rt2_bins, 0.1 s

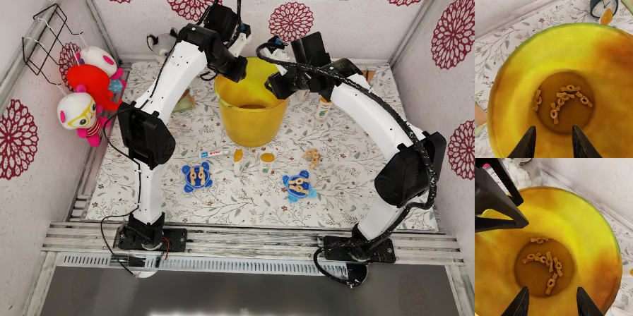R 406 -37 263, 56 47 -68, 67 -74 4, 42. L 451 72 248, 44 -33 -83, -52 -85 6, 34. Camera -190 34 873, 49 3 -87, 5 -100 -1

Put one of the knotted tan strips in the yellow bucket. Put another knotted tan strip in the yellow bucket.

0 128 128 128 128 128 128 139 128 128 128 128 128 128 159
